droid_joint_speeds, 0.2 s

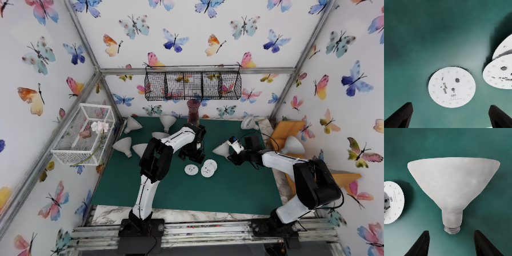R joints 16 92 47 -8 -14 -20, 359 -160 75, 49 41 -77, 64 -77 0, 55. L joints -34 123 99 -71 6 -11, 316 77 71, -11 -3 -99, -40 -91 7, 92. Camera -149 81 885, 66 0 -75, 0 -100 1

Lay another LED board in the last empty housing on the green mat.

[0.00, 0.00, 0.00, 0.00, 0.00, 0.00, 0.40, 0.01, -0.01, 0.00, 0.00, 0.01, 0.01, 0.00]
